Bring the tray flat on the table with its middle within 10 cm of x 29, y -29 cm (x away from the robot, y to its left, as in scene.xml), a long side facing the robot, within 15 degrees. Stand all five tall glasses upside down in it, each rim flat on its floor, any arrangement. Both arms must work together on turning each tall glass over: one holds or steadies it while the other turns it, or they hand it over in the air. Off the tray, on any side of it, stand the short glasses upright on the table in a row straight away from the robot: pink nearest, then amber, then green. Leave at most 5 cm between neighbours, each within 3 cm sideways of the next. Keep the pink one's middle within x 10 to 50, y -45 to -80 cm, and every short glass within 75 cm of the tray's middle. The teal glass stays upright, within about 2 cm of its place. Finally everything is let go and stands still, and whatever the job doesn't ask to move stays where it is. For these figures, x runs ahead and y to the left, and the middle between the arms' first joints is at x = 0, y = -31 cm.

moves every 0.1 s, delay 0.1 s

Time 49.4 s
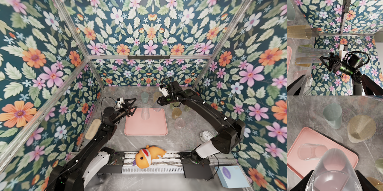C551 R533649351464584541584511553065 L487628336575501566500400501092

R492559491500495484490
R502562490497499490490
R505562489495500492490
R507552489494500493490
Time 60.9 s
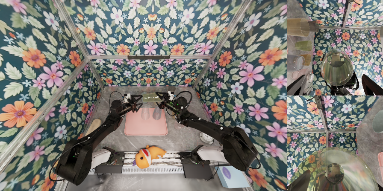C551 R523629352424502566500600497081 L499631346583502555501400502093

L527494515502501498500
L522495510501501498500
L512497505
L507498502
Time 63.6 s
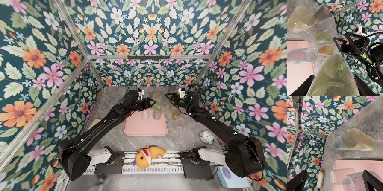C551 R551642359438538569557582506092 L516629334578547541559422478065

R550546535501500443500 L488550473510518555490
R549541537502500444500 L486550480510518555490
R548537539502500446500 L485547485512518554490
R544534539502500453500 L497543493513517545490
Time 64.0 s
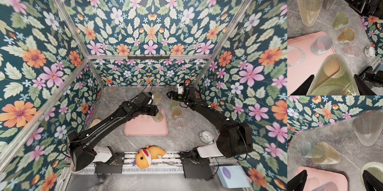C551 R564653375467561572593536511092 L520641327552578536582467454065

R540529539503501460500 L508542497514516537490
R534529530500501471500 L504548497509511525490
R530528523497501481500 L497553496505507517490
R523519513497501489500 L488553496502503510490
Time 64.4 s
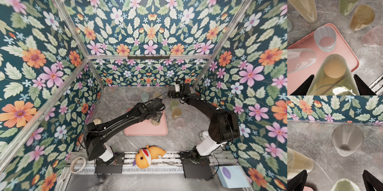C551 R572661386487567573599505513092 L524655325534586538580494441065

R516511506498501494500 L488551496500502508490
R510506500498501496500 L490540496499501506490
R506505500 L492531496499501506490
R506505500 L493521497499501505490
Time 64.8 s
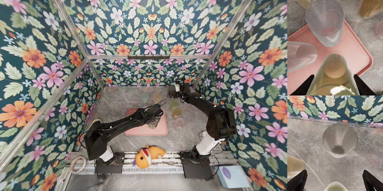C551 R574662388489568573599501514092 L521668324530588537580498440065

R506506499 L493515496499501505490
R506507498 L493511496499501505490
R505507498 L492510496499501505490
R503506498 L491511495498501505490
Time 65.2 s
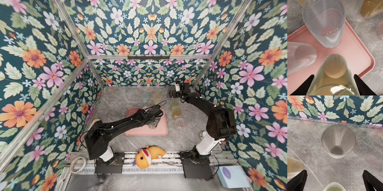C551 R576663388491568573599500513092 L521669324530588537580498440065

R501504498 L491511495498501506490
R500502499 L492510495498501505490
L494507496499500504490
L495506496499500503490
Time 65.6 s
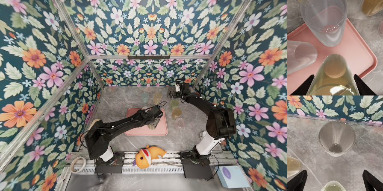C551 R576664387491570571599500512092 L520671324528589537580500440065

L496504497
L498501498
hold
hold
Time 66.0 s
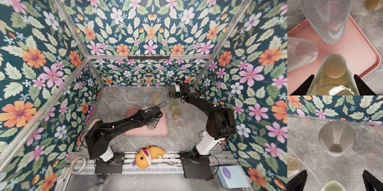C551 R576664387491570571599500512092 L519672323526589536580501440065

hold
hold
R500503515502500501500 L502502501
R500507530 L503505502501500498490
R499516541 L502507501500500499490
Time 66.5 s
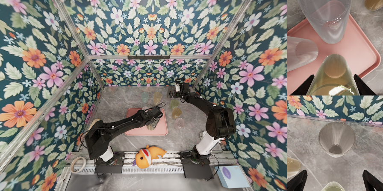C551 R576665391491569572599500512092 L519672323526590536580501440065

R498521544 L502507500
R496523539 L503502501500500499529
R495521536 L502500501500500499529
R496515530502499500500 L497501498499500502519
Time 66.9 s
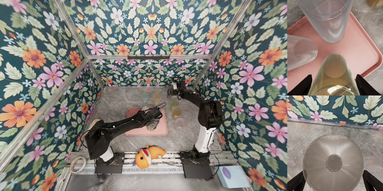C551 R576673403492570571599500511092 L518674322526590536580501440083

R496511525 L493502495497500504500
R497504515 L493489493496501503500
R498500507 L496475493495501501500
R499499503501499500473 L509450500496500489500
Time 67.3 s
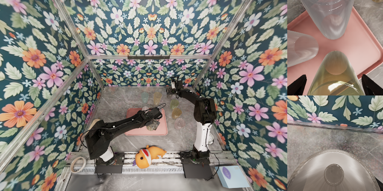C551 R575678409492570571599500511092 L517674321522592533580503440092

R498498503501499500473 L519431505497498478500
R499502498499499500485 L512428508495493466500
R500505494496499500486 L500431509492488457500
R497492489494498502486 L489440510489485453500
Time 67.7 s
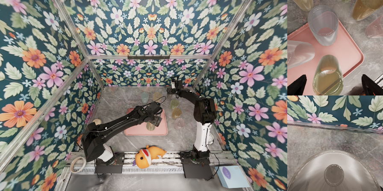C551 R575677410492570571599500511079 L520658323538587532580486442092

R495479485492498504486 L487448508487485450500
R487451485494498512490 L489451508486486449500
R480424486497499520490 L489449509487487447500
R472401482501501533490 L487444511489487446500
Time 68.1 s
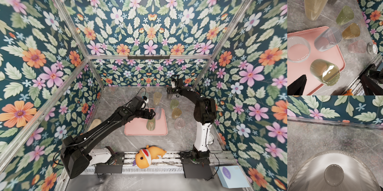C551 R573674407488575565599505512079 L510647327565568535576447463092

R467388474502503544490 L485441511491488446500
R459387463503502551490 L482439510493488446500
R451390457504501555490 L478439510494488446500
R445406447503499557490 L476450506493490450500
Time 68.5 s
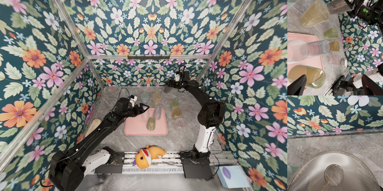C551 R564642401462562569588546508079 L500638332582534546543411488092

R443421441501498558490 L475460503492492455500
R441434437501498558490 L474465505495493465500
R440438436503498558490 L473466509497493473500
R444450434503499556490 L482465506502496482500
